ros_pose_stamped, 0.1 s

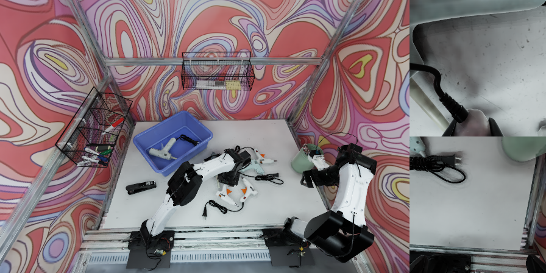R 181 -412 196, 20 2 -98, 8 -100 0, 93. L 244 -53 42, -2 3 -100, -33 -94 -3, 29. Camera -120 65 886, 63 -1 -77, -2 -100 0
right_pose: {position: {x: 0.1806, y: -0.4123, z: 0.1961}, orientation: {x: -0.994, y: -0.039, z: -0.100, w: 0.005}}
right_gripper: {position: 0.0930}
left_pose: {position: {x: 0.2443, y: -0.0532, z: 0.0420}, orientation: {x: -0.986, y: 0.167, z: 0.013, w: 0.016}}
left_gripper: {position: 0.0290}

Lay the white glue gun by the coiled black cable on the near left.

right_pose: {position: {x: 0.1806, y: -0.4123, z: 0.1961}, orientation: {x: -0.994, y: -0.039, z: -0.101, w: 0.005}}
left_pose: {position: {x: 0.2441, y: -0.0541, z: 0.0538}, orientation: {x: -0.986, y: 0.168, z: 0.006, w: 0.007}}
left_gripper: {position: 0.0000}
